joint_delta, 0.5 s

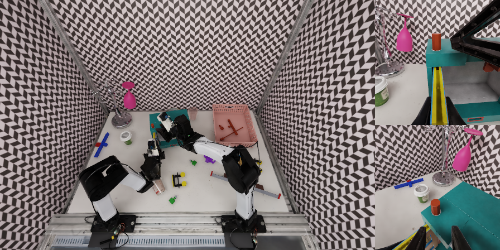R joints 40 109 78 14 -18 -5, 405 103 220, 50 82 -28, 85 -52 -1, 32. L joints -46 103 27 78 -53 2, 357 134 152, 99 13 1, 13 -99 0, 14. Camera -119 -55 878, 64 1 -77, 0 -100 -1

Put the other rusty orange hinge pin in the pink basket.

R505503497544503508499 L500500500500500500486
